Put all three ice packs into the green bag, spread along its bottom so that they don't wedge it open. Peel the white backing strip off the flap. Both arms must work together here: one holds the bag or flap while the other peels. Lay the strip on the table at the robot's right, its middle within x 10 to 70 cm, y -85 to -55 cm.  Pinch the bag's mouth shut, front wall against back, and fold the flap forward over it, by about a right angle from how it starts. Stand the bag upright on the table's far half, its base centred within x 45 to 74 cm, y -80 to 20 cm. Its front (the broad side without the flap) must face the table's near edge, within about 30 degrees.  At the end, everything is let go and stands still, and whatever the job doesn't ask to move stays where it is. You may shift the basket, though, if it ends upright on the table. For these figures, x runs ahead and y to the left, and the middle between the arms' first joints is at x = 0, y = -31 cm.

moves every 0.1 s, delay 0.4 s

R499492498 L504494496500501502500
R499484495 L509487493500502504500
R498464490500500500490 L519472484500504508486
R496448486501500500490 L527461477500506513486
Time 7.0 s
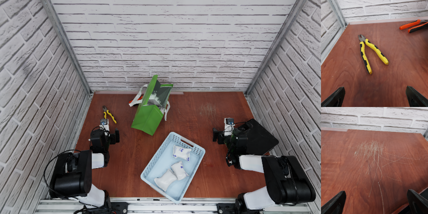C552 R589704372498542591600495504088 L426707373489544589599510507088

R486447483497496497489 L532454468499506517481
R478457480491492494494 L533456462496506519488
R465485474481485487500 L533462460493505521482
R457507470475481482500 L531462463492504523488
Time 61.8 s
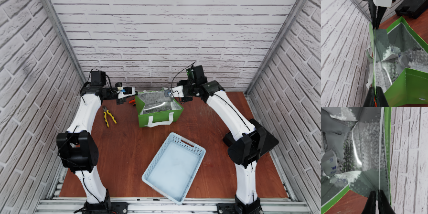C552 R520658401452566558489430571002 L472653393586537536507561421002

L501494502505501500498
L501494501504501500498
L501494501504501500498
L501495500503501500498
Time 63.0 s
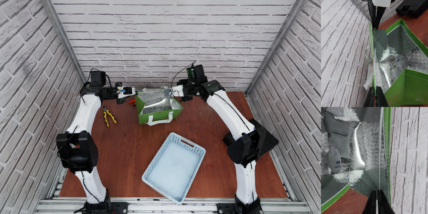C552 R520657402452565559488429570001 L472652393585536537507563423002

R501504499 L500497500
R501504499 L500497500
R501503499 L500497500
R501503499 L500497500
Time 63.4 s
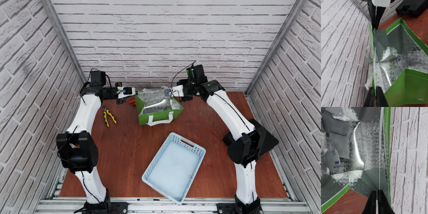C552 R520657402452565559488429570001 L472652393585536537507564423002

R500503499 L500497500
R500502500 L500497500
R501502500 L500497500
R501502500 L500497500
R500502500 L500497500
R500502499 L500497500
L500497500
L501497500
L500497500
L500497500
R500499498 L501495499
R501497496 L501494498
R502496493 L501493495
R503495489 L502493491
R504495485 L503493488
R505495481 L504494485
R505496480 L503496484
R505498481 L503498486
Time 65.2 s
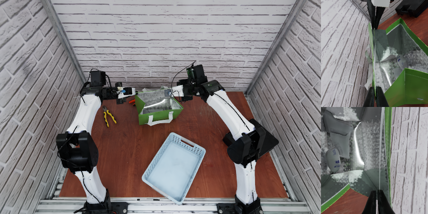C552 R520657401452565559488429569001 L472652393585536537506565424002

R505499481 L503500487
R506499481 L503501488
R506499481 L503501488
R505498482 L503501488
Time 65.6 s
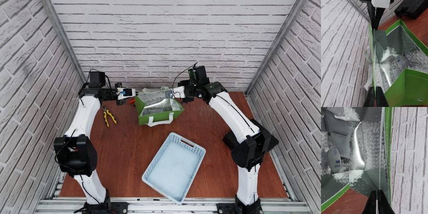C552 R521655398451564559488428568001 L473650389586536537506565425002

R504499486 L502502492
R504500489 L501504496
R503505492 L501509499
R504509493498502499499 L501514500
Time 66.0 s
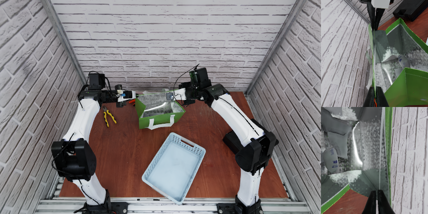C552 R522655394451564559488428569001 L474649385586535537506565425002

R503511493 L500516500
R503511493 L500517500
R502506498 L500512505
R501503503 L499508509
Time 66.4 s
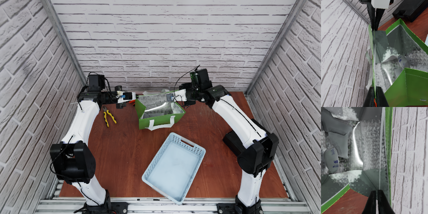C552 R522655393451564559488428568001 L474650384586535537506566425002

R501503506 L498508513
R500503510 L497509518
R499505514498502499499 L497510521
R499508513497502499499 L497513522496500500498
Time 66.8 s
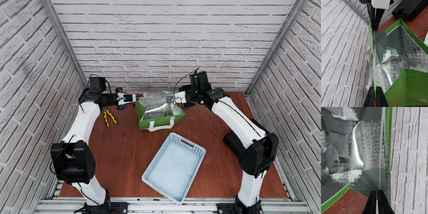C552 R522658393451564559488428568001 L474652384586535537506566425002

R500510508496502499499 L498515517495500500498
R501510502495502499499 L498515511495500499498
R502509498495502498499 L499515506494500499498
R502509497495502498499 L499514505494500499498
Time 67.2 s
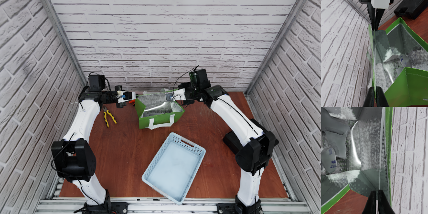C552 R521656397451563560488426567001 L473651388586534539506568427002

R502509497496502499499 L500514505495500499498
R502509497496502499499 L500514505495500499498
R502508497496502499499 L500513504495499499498
R501507498497501499499 L499511504496499500498
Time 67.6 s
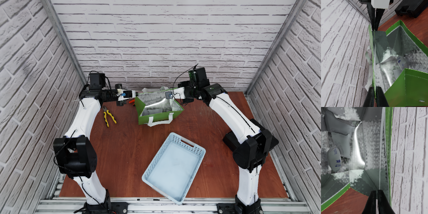C552 R521656399451563560488427567001 L473651390586534538506568427002

R500504498 L499507503497499500498
R500502498 L498506502497498501498
R500502498 L499506502497498501498
R500502498 L499506502497498501498
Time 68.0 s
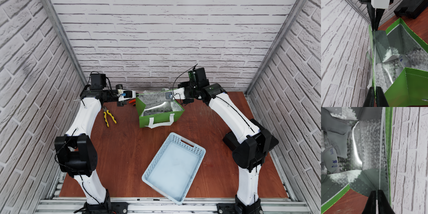C552 R522658399452565559488428569001 L473653390587534537505566425002

R499502498 L498505502497498501498
R499502498 L498506502497498501498
R500502498 L498505502
R500502498 L499505501
R499502498 L498505501
R499501498 L498505501
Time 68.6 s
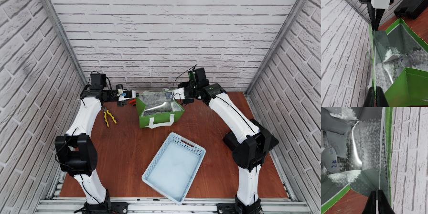C552 R522658399452565559488428569001 L473653391587534536505566425002

L498505501
L499505501
L499504501
L498504501
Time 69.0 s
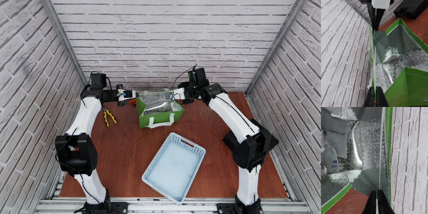C552 R522658398453565559488429569001 L473653390587534536506566425002

L498504502
L498504502
L499504501
L498503502
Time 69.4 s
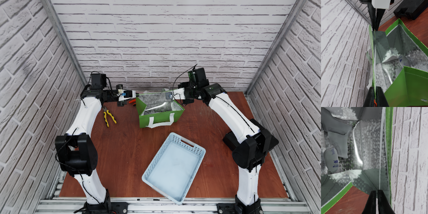C552 R522658398453566559488429570001 L473653390587534536506565424002

L499503501
L499503501
L499503501
L499503501
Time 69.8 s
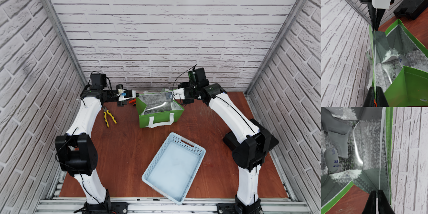C552 R522658398453566559488429570001 L473653390587534536506565424002

L499502501
L499502501
L499502501
hold
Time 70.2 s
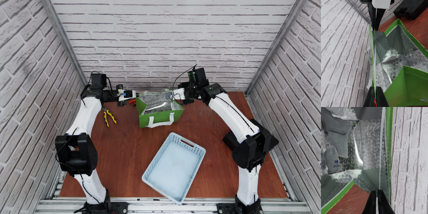C552 R522659398453566559488429570001 L473653390586535536506565424002

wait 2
L500501500500500500518
L500501500500500500518
L500501500500500500513
R500494503 L501498498
R500493503502500502499 L501497497501502498500
R500493503502500502499 L501497498
R500493503502500502499 L501497498
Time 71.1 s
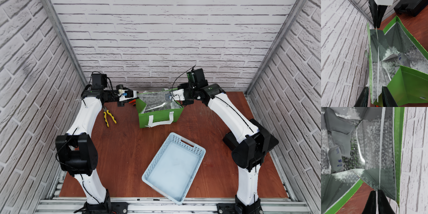C552 R522660397454568557487431571001 L473655391585537538506565424019

R500493503502500502499 L501497498
R500494503502500502499 L503495496
R500494503 L506492494
R500494503 L508491493
R499495502 L510489491
R499495502 L510490491
R499496501 L507490491
R499496501 L507490491
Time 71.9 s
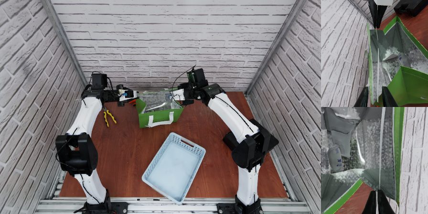C552 R522660398454567558487430571001 L473654391585536538505565425019

R499496500 L506490491
R499497500 L506490491
R499497500 L506490491
R499497500 L506490492
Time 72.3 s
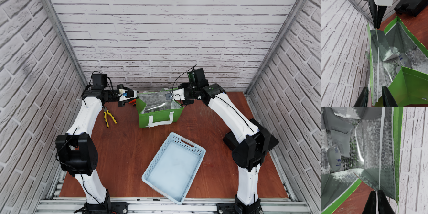C552 R522660398454567558487430571001 L474654392585536538506566425019

R499498500 L505492493
L503495496
L502499497
L502501498
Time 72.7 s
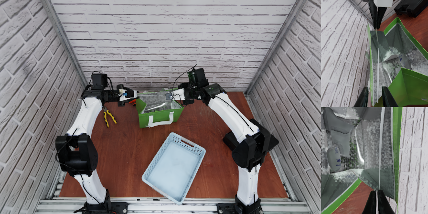C552 R522659398453567558488430570001 L474652390585536538506566425019

L502501498
L502501498
L502501499
L502500499
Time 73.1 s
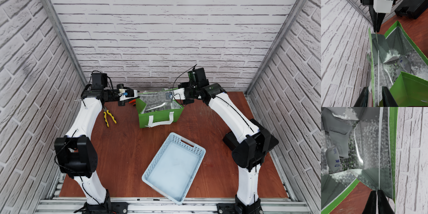C552 R522659398453566558488430570001 L475652390586535538506565425019

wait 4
R500496503 L496502501
R503494507503503503499 L493506504498498500500
R503494508503503503499 L494506503497498500500
R503494507503503502499 L495506503498498500500
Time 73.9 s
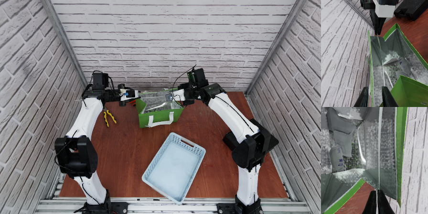C552 R521661396453569555484432571001 L477650388587534536505567426019

R503492505502503502499 L495506503
R502493504502502501499 L496506503
R502493503 L498506502
R502494503 L499506501
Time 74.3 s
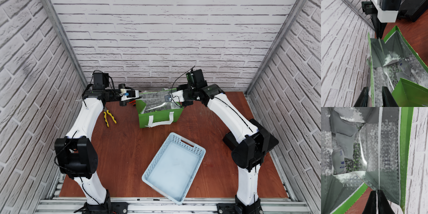C552 R520661396452568555484431571001 L477650388587534536505566425019

R502494502 L500506501
R501494502 L500506501
R501495501 L500505501
R501495501 L500503501
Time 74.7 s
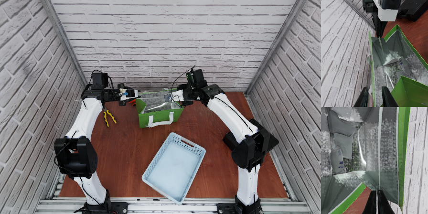C552 R520661397453568556486431571001 L476650389586534537506566425019

R501495501 L500502501
R501495501 L500502501
R500497500 L500502501
R498500498 L500502501
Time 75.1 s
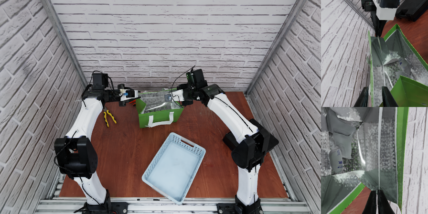C552 R521661397453568557486431571001 L476651389586534537506566425019

R497501497 L500502501
R497501497 L500502501
R497501497 L499504503498498500500
R497501497 L499507505496497500500
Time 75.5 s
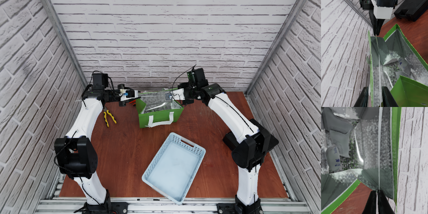C552 R522659398454567559487430570001 L476651389586534537506566425019

R498501498 L499509506495495500492
R499501498 L499510507495495499492
R499501498 L499508506496496499484
R498501498 L498506505498497500488
R499501499 L499505503
